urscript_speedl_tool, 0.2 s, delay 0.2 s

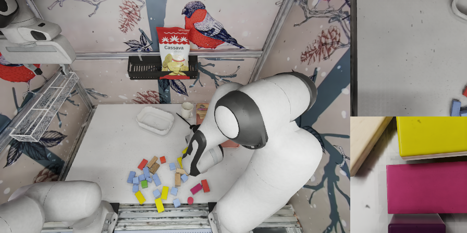R 110 833 390, 1 100 -2, -35 2 94, 45. L -414 302 456, 0 100 -3, 100 0 -1, 77. Camera 881, 0 76 65, 100 0 0

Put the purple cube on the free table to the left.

speedl(in_tool([0.000, -0.001, 0.020, 0.00, 0.00, 0.00]), a=5) # right
rq_move(99) # right
speedl(in_tool([0.000, 0.000, 0.000, 0.00, 0.00, 0.00]), a=5) # left
rq_move(0) # left
